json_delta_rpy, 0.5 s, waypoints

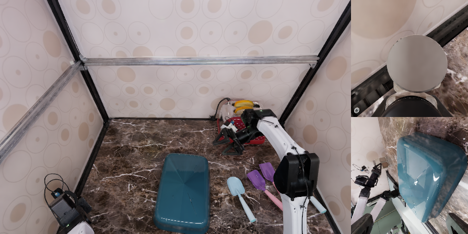R 406 -110 183, -16 81 -56, -1 -57 -82, 88. L 173 511 71, 45 55 -71, 77 -64 0, 43. Camera -50 65 847, 70 4 -72, 3 -100 -2

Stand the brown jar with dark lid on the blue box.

{"right": {"position": {"x": 0.0, "y": 0.0, "z": 0.1}, "grip": 1.00}, "left": {"position": {"x": -0.8, "y": -29.6, "z": 24.5}, "rotation": {"roll": -0.2, "pitch": -1.0, "yaw": -3.0}, "grip": 0.34}}
